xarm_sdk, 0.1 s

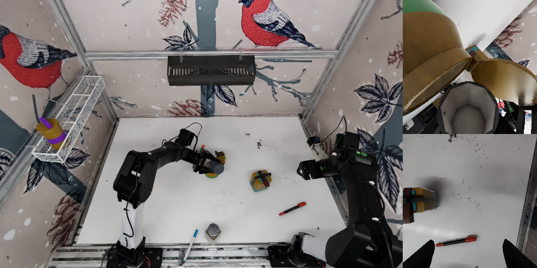R 266 -375 189, 40 8 -91, 17 -99 -1, 80. L 338 -12 107, -18 -90 -39, 61 -42 67, 49. Camera -119 49 883, 64 0 -77, -1 -100 -1
right.set_servo_cartesian([265.6, -375.3, 189.3, -179.4, -24.1, 9.4])
right.set_gripper_position(749)
left.set_servo_cartesian([337.6, -12.2, 106.6, 120.4, 38.9, 8.7])
left.set_gripper_position(463)

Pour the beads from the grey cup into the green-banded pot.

right.set_servo_cartesian([265.4, -375.3, 189.2, -179.4, -24.1, 9.4])
right.set_gripper_position(753)
left.set_servo_cartesian([333.4, -11.2, 105.6, 120.1, 40.4, 8.1])
left.set_gripper_position(361)
